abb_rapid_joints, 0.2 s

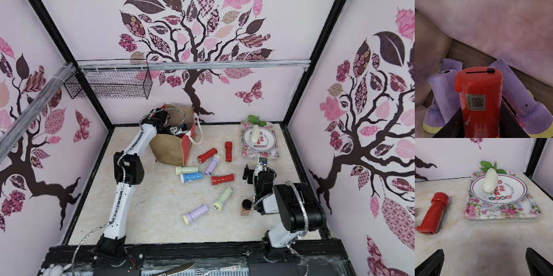R joints 4 92 13 59 9 5, 360 -307 89, 94 -9 -34, -10 -99 -3, 93. L joints -14 154 147 -62 22 60, 563 112 75, 27 -43 -86, -95 -27 -16, 35. Camera -128 -59 913, 64 0 -77, -2 -100 -1
T_ROB_R: MoveAbsJ [3.6,91.8,12.9,59.1,8.7,5.2], vmax, fine, tool0;
T_ROB_R: g_MoveTo 93.4;
T_ROB_L: MoveAbsJ [-13.8,153.6,147.2,-61.6,21.5,59.6], vmax, fine, tool0;
T_ROB_L: g_MoveTo 35.3;

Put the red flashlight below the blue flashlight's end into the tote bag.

T_ROB_L: MoveAbsJ [-13.8,153.7,147.1,-61.5,21.2,59.5], vmax, fine, tool0;
T_ROB_L: g_MoveTo 0.0;
